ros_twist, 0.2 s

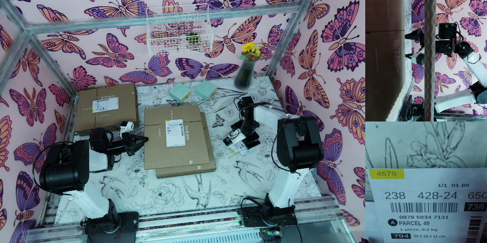R 331 -267 20, -3 0 -100, 90 43 -2, 94. L 300 172 130, 25 -97 -4, 3 -4 100, 6. Camera -82 12 876, 53 0 -85, -4 -100 -3

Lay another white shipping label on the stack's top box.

right_twist: {linear: {x: -0.002, y: 0.000, z: -0.034}, angular: {x: 0.00, y: 0.00, z: 0.00}}
right_gripper: {position: 0.094}
left_twist: {linear: {x: 0.000, y: 0.000, z: 0.000}, angular: {x: 0.00, y: 0.00, z: 0.00}}
left_gripper: {position: 0.000}
